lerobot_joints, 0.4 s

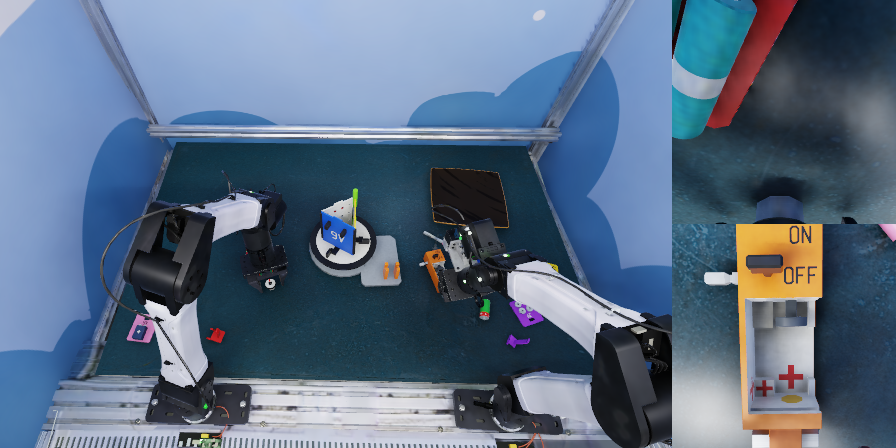R joints 17 75 37 -32 0 1, 256 -233 57, 33 9 -94, 25 -97 0, 57. L joints -18 112 69 -59 9 -37, 266 195 19, -25 -8 -97, 35 -94 -1, 45. Camera -123 27 847, 57 2 -82, 2 -100 0
{"right_j1.pos": 17.3, "right_j2.pos": 74.7, "right_j3.pos": 37.2, "right_j4.pos": -32.3, "right_j5.pos": 0.1, "right_j6.pos": 0.6, "right_grip.pos": 61, "left_j1.pos": -17.5, "left_j2.pos": 111.8, "left_j3.pos": 69.0, "left_j4.pos": -59.5, "left_j5.pos": 8.9, "left_j6.pos": -36.9, "left_grip.pos": 48}

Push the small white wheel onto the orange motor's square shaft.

{"right_j1.pos": 17.3, "right_j2.pos": 74.7, "right_j3.pos": 37.2, "right_j4.pos": -32.4, "right_j5.pos": 0.1, "right_j6.pos": 0.6, "right_grip.pos": 62, "left_j1.pos": -17.5, "left_j2.pos": 111.8, "left_j3.pos": 69.0, "left_j4.pos": -59.4, "left_j5.pos": 8.9, "left_j6.pos": -36.7, "left_grip.pos": 34}
